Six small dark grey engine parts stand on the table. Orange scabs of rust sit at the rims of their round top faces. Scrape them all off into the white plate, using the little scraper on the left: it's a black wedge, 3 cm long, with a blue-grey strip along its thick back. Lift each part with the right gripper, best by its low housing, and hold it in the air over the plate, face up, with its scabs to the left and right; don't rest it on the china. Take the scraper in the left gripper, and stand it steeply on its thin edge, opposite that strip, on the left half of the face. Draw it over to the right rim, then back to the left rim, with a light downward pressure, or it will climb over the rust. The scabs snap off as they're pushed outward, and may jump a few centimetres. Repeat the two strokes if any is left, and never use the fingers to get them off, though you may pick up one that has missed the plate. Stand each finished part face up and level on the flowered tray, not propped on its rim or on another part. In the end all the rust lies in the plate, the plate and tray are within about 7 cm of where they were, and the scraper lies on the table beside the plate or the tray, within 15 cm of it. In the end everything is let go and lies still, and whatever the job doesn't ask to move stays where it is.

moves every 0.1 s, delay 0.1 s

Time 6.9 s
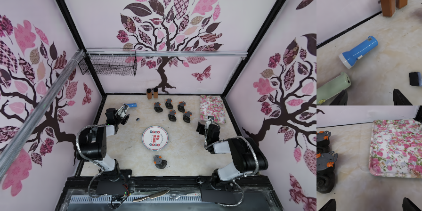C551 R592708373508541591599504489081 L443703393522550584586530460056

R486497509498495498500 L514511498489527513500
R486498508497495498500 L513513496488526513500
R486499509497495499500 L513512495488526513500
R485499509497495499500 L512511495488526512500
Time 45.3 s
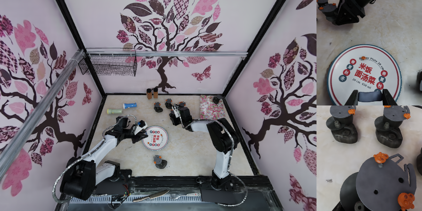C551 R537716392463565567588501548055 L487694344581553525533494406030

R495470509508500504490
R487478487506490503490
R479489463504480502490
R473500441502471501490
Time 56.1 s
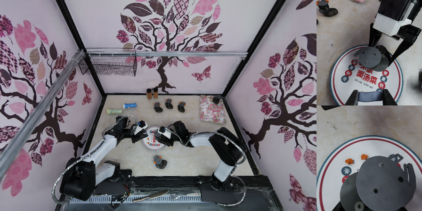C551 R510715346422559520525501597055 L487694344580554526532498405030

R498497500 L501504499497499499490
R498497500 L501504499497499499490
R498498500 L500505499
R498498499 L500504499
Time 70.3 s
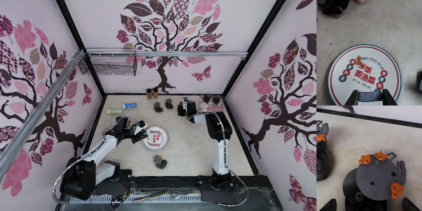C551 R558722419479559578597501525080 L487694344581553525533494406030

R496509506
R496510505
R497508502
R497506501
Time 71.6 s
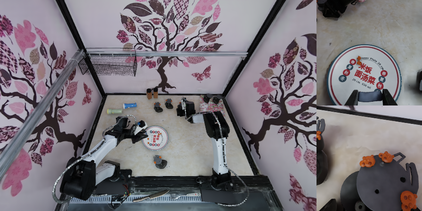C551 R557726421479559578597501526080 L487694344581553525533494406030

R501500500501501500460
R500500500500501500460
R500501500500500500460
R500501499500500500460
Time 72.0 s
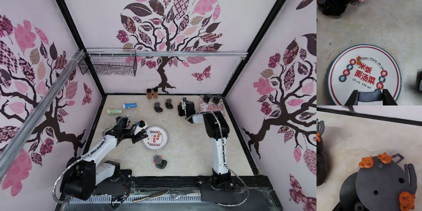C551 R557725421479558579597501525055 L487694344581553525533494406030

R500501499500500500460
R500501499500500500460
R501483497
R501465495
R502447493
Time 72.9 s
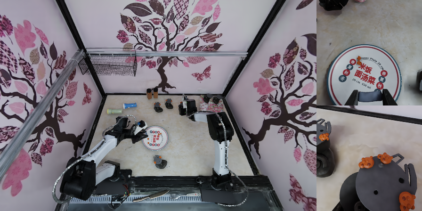C551 R558718417480564574597501525055 L487694344581553525533494406030

R498462508508500502490
R498461509509500502490
R497459511510500502490
R498460511510500502490
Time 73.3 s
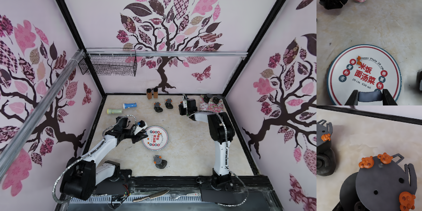C551 R558718416481565573597501525055 L487694344581553525533494406030

R498464510509500502490
R485474486507490502490
R473489460504481501490
R462503437501473500490
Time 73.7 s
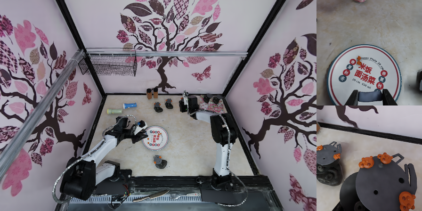C551 R557706416478558578596501527055 L487694344581553525533494406030

R454514427498467499490
R452516426498465499490
R454514427499465499490
R456512426500465500490
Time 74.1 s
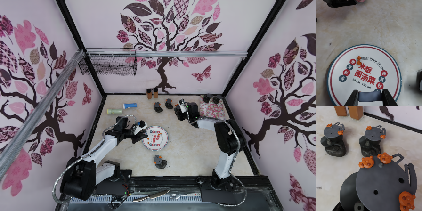C551 R544706395457559569585501552055 L487694344581553525533494406030

R456510425500464500490
R456512424500464500490
R457514422499464500490
R458516419498464500490
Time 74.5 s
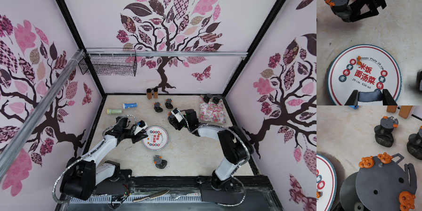C551 R531705374437557553564500577055 L487694344581553525533494406030

R460517418497464499490
R463521427496468499490
R466526435495472498490
R474534455494481498490
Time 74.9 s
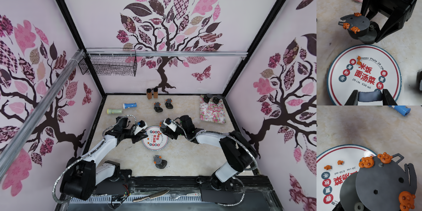C551 R516704354423555532537497593055 L487694344581553525533494406030

R481539472493488497490
R490540485493493497490
R495537490493496497490
R498526492495497498490
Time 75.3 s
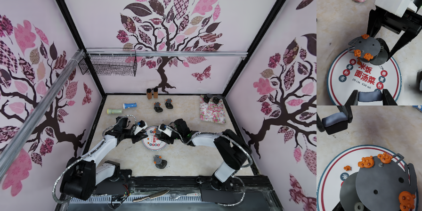C551 R510709347421557523526498596055 L487694344581553525533494406030

R498520493496497499490
R500519493496497499490
R501521492495497498490
R502522492494497497490
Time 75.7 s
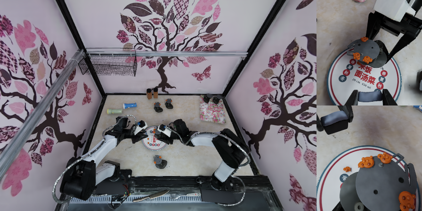C551 R508709348420556523526497597055 L487694344581553525533494406030

R502523491494497497490
R502520491494498498490
R502512493496498499490
R501506494498498500490
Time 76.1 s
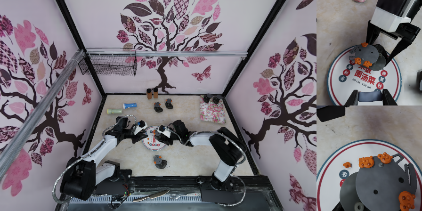C551 R509713347421558521525500597055 L487694344581553525533494406030

R501503495
R502504496
R503504497
R502504498
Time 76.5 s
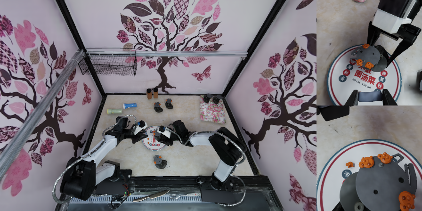C551 R509714346420558519524501597055 L487694344581553525533494406030

R501502499
hold
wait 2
L512496507501503498490
L524492515501505496490
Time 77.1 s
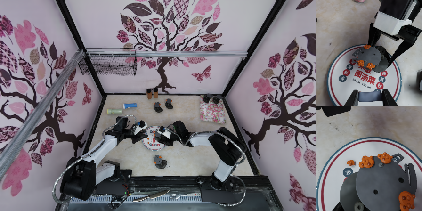C551 R509714345421558518524502597055 L487695344581553525533494406030

L534490520503506492490
L539485523506506487490
L537487522508504486490
L535490520508504485490
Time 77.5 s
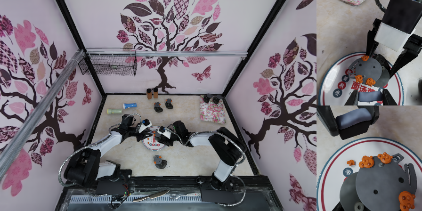C551 R509714345421558518524502597055 L495696347584550520527492404030

L527497515507503489490
L519503510505502492490
L512506506504501494490
L508508504503501496490
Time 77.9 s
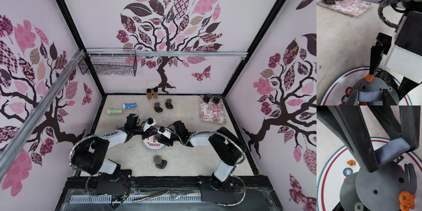C551 R509714345421558518524502597055 L503698352588542520525493403030

L506509503503501497490
L506508502503501497490
L509505503502501498490
L511504503
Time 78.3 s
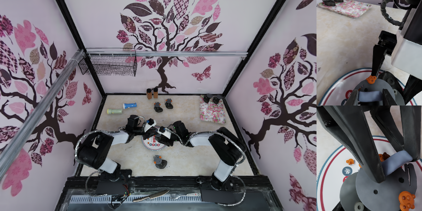C551 R509715345421559519524501597055 L504701352589540520524494403030

R498497500 L516502506
R498496501 L519501509
R497495501 L521500514
R496494501 L520499516
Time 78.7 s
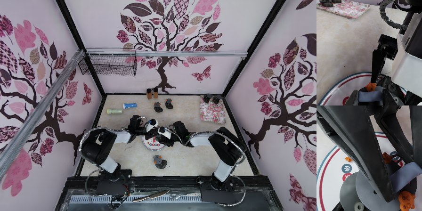C551 R510716345422560519525502597055 L508702353590540519523494403030

R496494501 L518497517
R494493499501497503490 L518494516
R492492496501496503490 L515493513503499499490
R489492493501495504490 L512493510503499499490
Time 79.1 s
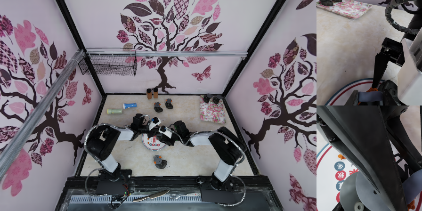C551 R512717348424561522529502596055 L512703356589541518524492403030

R488491491501494504490 L510493508504500498490
R487491491501494504490 L510493508504500498490
R487491491501494504490 L510492508504500498490
R487491491501494504490 L510492508504500498490
R487491491501494504490 L510492508504500498490
R487491491501494504490 L510492508504500498490
R487491491501494504490 L521497515505505493490
R487491491501494504490 L532503522505510488490
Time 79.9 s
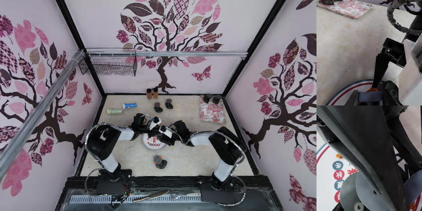C551 R513717348425562523530501595055 L512703357589541518524491403030

R486490490501493505490 L530501520505510488490
R480483487503490508490 L521493514506506491490
R487485494503493506490 L509488503505504494490
R492487498503496505490 L507489503505502496490
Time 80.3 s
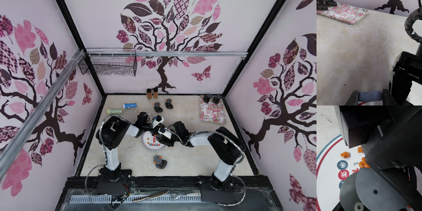C551 R511718346424562520528503596055 L519706361593534512517489402030

R493489499502497504490 L506492503504501497490
R494490500502498503490 L505494504504500498490
R496492501502498502490 L504496504503500499490
R501496505 L502499503
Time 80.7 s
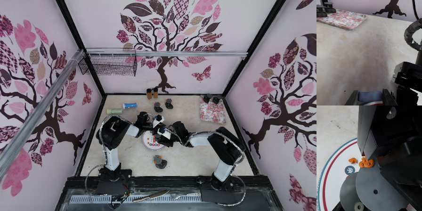C551 R508715344420558516521503598055 L520703361595530512515492401030

R506499509500504498490 L500502502
R507501509500505497490 L499504500
R506502507500505497490 L499505499
R505502506500504498490 L499505499
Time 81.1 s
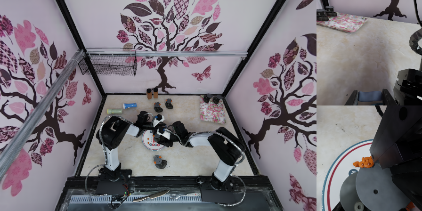C551 R508714343419557515520502598055 L520702362595529512515493401030

R505502506500504498490 L499506499
R504502505500504498490 L498506499
R504502505500503498490 L498505498
R503501504 L498504498
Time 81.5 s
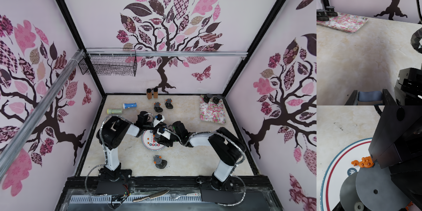C551 R508715344420558516521502598055 L521702362595529513515494401030

R502500504 L498504498
R501500503 L498503498
R501500502 L499503498
L499502498
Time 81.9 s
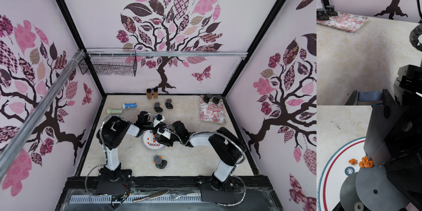C551 R509715344421559517523502597055 L520703362595530513515494401030

L499502498
L499502498
L500501498
L500501497
L500501498
L488492490500500501490
L477483483500500503490
L476482481500500503490
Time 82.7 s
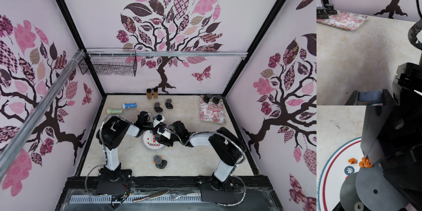C551 R509715344421559517523502597055 L519703361594531513515493401030

L482483487
R501503500 L491488490501501501490
R501507495 L495488492502501501490
R502507495 L494487491
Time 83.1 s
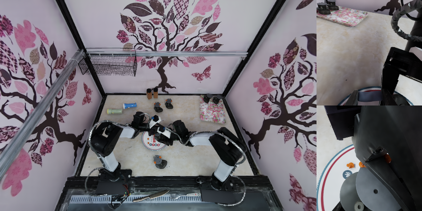C551 R508713346420557518522500597055 L513700358593535514518492402030

R503508497 L494486491502501501490
R504508499498502498490 L497486493
R504508500498502498490 L499487493502503499490
R504507499498502498490 L501488495502503498490
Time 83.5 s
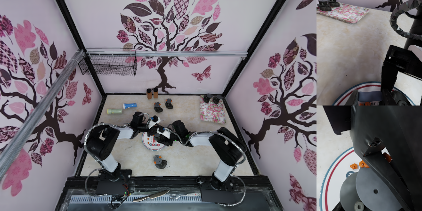C551 R508713345420557518522500598055 L511700357591539515519492402030

R502506495 L502485498504502497490
R501506494 L502484499504502496490
R501506494 L502484499504502496490
R501506494 L502485500504502496490
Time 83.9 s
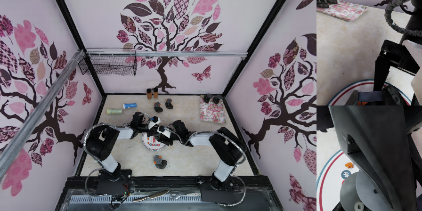C551 R508713346421557520524500597055 L511700355591539513518491402030

R501506494 L503487501504501497490
R500505495 L502492502503500498490
R499503496 L501495503
R499503496 L501496504
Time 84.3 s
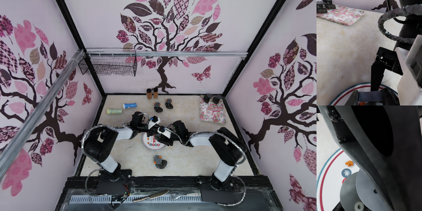C551 R509714346421558520525501597055 L511698355592537512516492402030

R499503497 L501497503
R500503497 L501498502
R500502497 L500499502
R500501498
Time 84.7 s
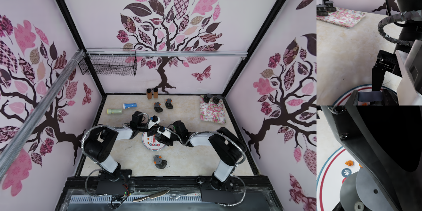C551 R509714346421558519524501597055 L512697355593536513516494402030

R500501498
hold
hold
L494501498499494506490
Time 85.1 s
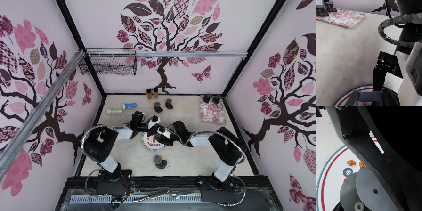C551 R509714345421558518524502597055 L512697355593535513516494402030

L488501494498489512490
L483508493497497516490
L481520491496508518490
L486525494494508519490
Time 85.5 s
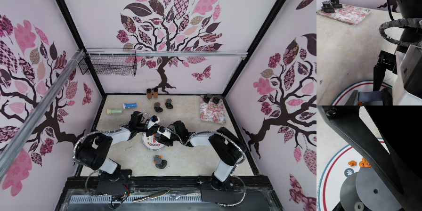C551 R509714345420558517523502597055 L509695354589542518522496402030

L488526493493503520490
L486523486493501516490
L481519486495500513490
L475514486496496512490
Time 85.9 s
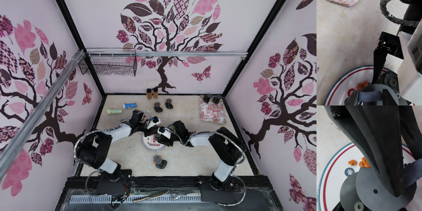C551 R509714345420558517523503597055 L506700353582556513519495402030

L470512485497493513490
L465516483496490515490
L462521483494488516490
L461524482492487517490
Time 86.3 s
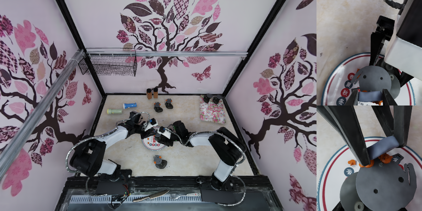C551 R509714345421558518523502597055 L499700350576562518525497403030

L461525482491486517490
L470504485496492503490
L478484488500497488490
L487476490503501482490
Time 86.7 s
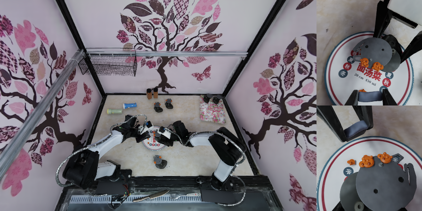C551 R509715345421559518524502597055 L489702347568568526537498407030

L498475488504506480490
L505485488502508486490
L505493491500507492490
L504497494500505496490
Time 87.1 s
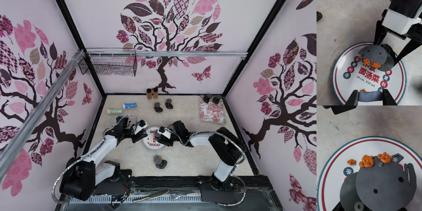C551 R509715345421559518524502597055 L486695345578555528537496407030

L502500495499504498490
L502501496499503499490
L501501497
L501502497
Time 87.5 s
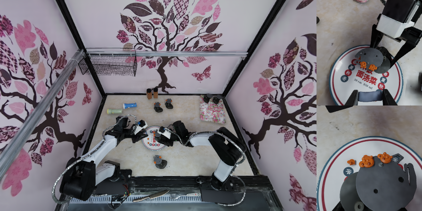C551 R509715345421559518524502597055 L487694345580553526534495406030

L500503498
L500503498
L499502499
hold
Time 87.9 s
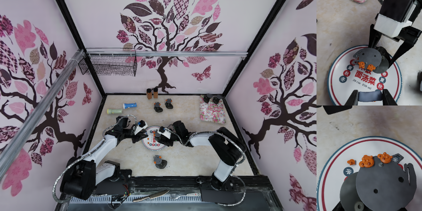C551 R509715345421559518524502597055 L487694344581553525533495406030

hold
hold
hold
hold
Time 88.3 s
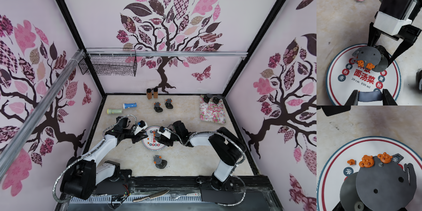C551 R509715345421559518524502597055 L487695344581554524533494406030

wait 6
L515497509500508498490
L530496517500517497490
L540496520500515497490
L543496517502511497490
L537496510504505497490
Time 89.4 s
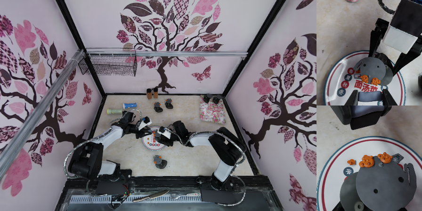C551 R509715345421559518524502597055 L495695349583554513521490403030

L532501513503501498490
L521508513502498499490
L514512512502497500490
L507512510503496499490
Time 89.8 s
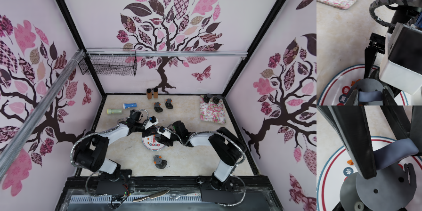C551 R509715345421559518524502597055 L504696351585552509516491402030

L504513507503497498490
L500517502501498504490
L498520499498498510490
L492517495498499510490
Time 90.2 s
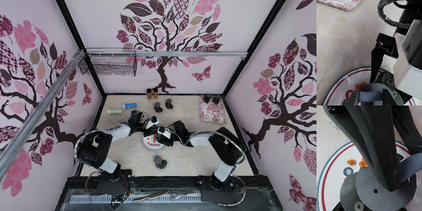C551 R509715345421558518524502597055 L505699353585551511517492402030

L486512493499499509490
L476512489499495510490
L468515485497491513490
L462518481496488516490
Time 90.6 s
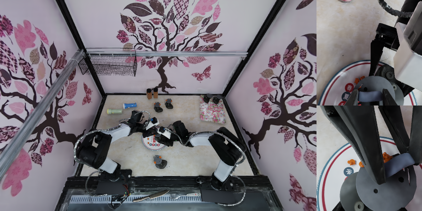C551 R509714345421558517523502597055 L503701352582556511518493402030

L459522480494486517490
R505503505500503498490 L453529480492484519490
R508506507499505496490 L448535481490482522490
R511508509498506495490 L455525483491485514490
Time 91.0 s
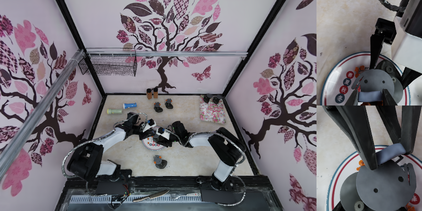C551 R506713343418555514518501598055 L496699348577561519527497404030

R507505507499505497490 L472507483495493502490
R502503500 L488487488502499491490
R499501497 L497476490506503485490
R498500497 L502480489505504486490
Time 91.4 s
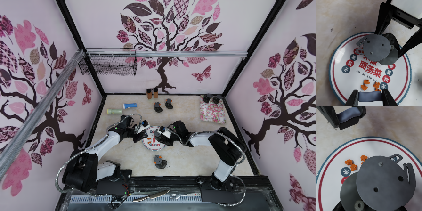C551 R509714346421558520524501597055 L486700346573564525537495407030

R499500497 L503484491504504488490
R498499497 L504492493503504492490
R498499498 L502498494501503495490
R498499498 L502501494501502498490
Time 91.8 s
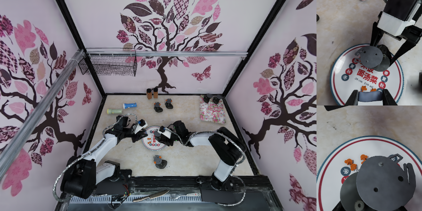C551 R509715346421559519525501597055 L487694345580555526534494406030

R499499498 L501503495
R499499498 L500504495
R499499498 L500504495
R499499498 L501503496
